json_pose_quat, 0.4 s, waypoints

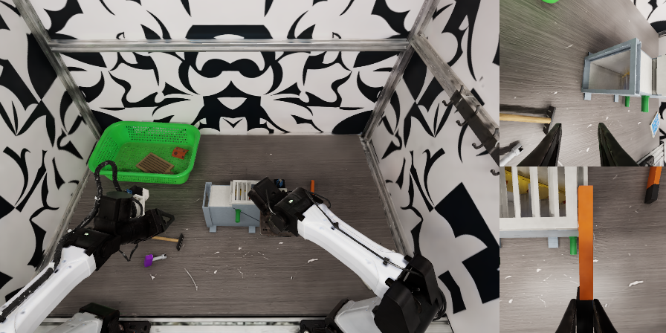R 248 -143 155, 35 -1 -94, -3 -100 0, 13. L 274 176 136, 55 -48 -69, 7 -79 61, 34. Camera -108 -57 884, 62 -1 -79, -1 -100 1
{"right": {"position": [0.248, -0.143, 0.155], "rotation": [0.004, 0.984, -0.013, 0.176], "gripper": 0.013}, "left": {"position": [0.274, 0.176, 0.136], "rotation": [0.298, 0.910, 0.125, 0.260], "gripper": 0.034}}

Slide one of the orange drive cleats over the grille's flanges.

{"right": {"position": [0.263, -0.143, 0.157], "rotation": [0.005, 0.983, -0.013, 0.185], "gripper": 0.011}, "left": {"position": [0.273, 0.176, 0.136], "rotation": [0.297, 0.910, 0.125, 0.260]}}
